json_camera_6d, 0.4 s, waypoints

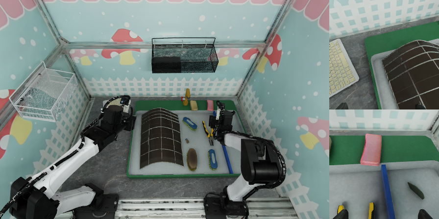R 323 48 949, 16 -35 92, 99 3 -16, 71. L -183 33 789, 17 -30 94, 96 26 -9, 64. Camera 878, 2 -64 -77
{"right": {"position": [0.323, 0.048, 0.949], "rotation": [-0.030, -0.936, -0.350, 0.986, 0.030, -0.165], "gripper": 0.071}, "left": {"position": [-0.183, 0.033, 0.789], "rotation": [0.220, -0.918, -0.330, 0.961, 0.262, -0.087], "gripper": 0.064}}

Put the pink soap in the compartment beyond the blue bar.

{"right": {"position": [0.321, -0.001, 1.009], "rotation": [0.029, -0.999, -0.030, 0.997, 0.031, -0.064], "gripper": 0.070}, "left": {"position": [-0.038, 0.055, 0.727], "rotation": [0.419, -0.894, -0.161, 0.841, 0.449, -0.301], "gripper": 0.064}}
